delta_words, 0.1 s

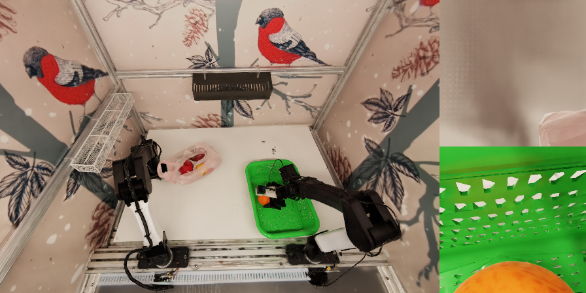R 208 838 346, -55 83 9, 6 -7 100, 68. L -331 856 478, 1 100 0, 95 -1 32, 6. Camera 880, -1 78 63, 100 2 0

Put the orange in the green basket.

R left 4 down 3 away 17 tipaway 4 ccw 1 tipleft 1 close 40 L right 0 tipaway 0 close 6
